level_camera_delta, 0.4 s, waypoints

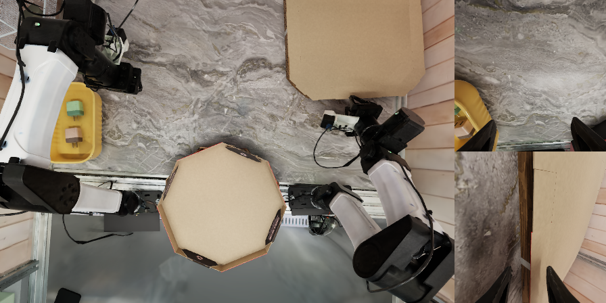R 377 692 158, -4 65 76, -4 -76 65, 40. L -282 610 191, 0 100 -1, 99 0 -15, 79. Camera 739, 0 100 2, 100 0 0

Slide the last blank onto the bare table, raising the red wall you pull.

R500507515499500501494 L500500500500500500502
